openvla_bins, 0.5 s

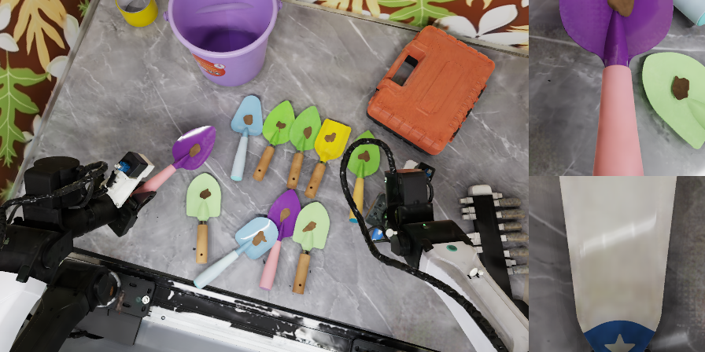R 264 76 737, 19 -8 98, 87 47 -13, 19. L -229 29 672, 46 -25 85, 71 68 -18, 25. Camera 756, 0 -22 -98

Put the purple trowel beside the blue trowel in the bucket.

127 132 128 137 132 126 129 138 131 105 118 105 67 0
